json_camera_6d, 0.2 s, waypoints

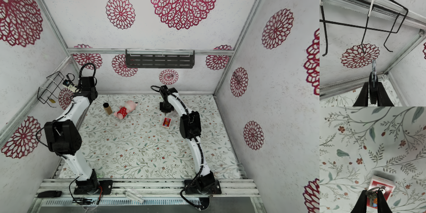R 45 40 1010, -7 49 87, 100 3 6, 15. L -532 -94 847, -83 -14 54, 36 -88 32, 12. Camera 878, 1 -65 -76
{"right": {"position": [0.045, 0.040, 1.010], "rotation": [-0.004, -0.870, 0.493, 0.998, 0.029, 0.059], "gripper": 0.015}, "left": {"position": [-0.532, -0.094, 0.847], "rotation": [-0.433, -0.457, -0.777, 0.359, -0.878, 0.316], "gripper": 0.012}}

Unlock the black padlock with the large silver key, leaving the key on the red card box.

{"right": {"position": [0.045, 0.062, 1.016], "rotation": [-0.014, -0.832, 0.554, 0.999, 0.016, 0.049], "gripper": 0.000}, "left": {"position": [-0.553, -0.098, 0.820], "rotation": [-0.352, -0.309, -0.884, 0.258, -0.939, 0.225], "gripper": 0.000}}
